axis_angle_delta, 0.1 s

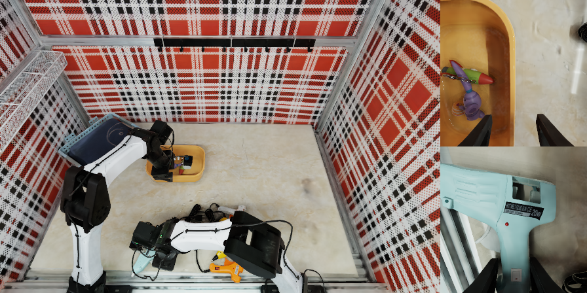R 116 108 17, 3 22 -98, 99 -17 0, 34. L 406 117 94, 9 -22 -97, -100 0 -9, 48. Camera -116 -71 894, 64 -1 -77, 0 -100 1

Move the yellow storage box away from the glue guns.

right gripper: 0.0
left position: 0.6 -0.5 -1.8; rotation: -0.16 -0.99 -0.02 1.2; gripper: 4.9
